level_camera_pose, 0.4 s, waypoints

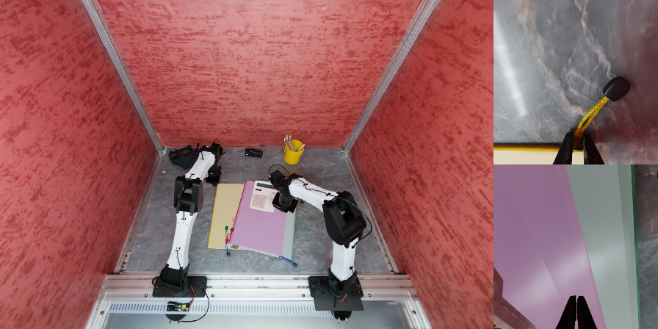R 181 886 424, 5 100 2, 88 -4 -47, 0. L -163 907 588, -2 100 -3, 5 3 100, 8. Camera 921, 1 78 62, 100 -1 0
R545721356505600502588496453000 L459727397498600497505503600008

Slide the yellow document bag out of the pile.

R547724353509600497588491454000 L456726397500600498510502600000
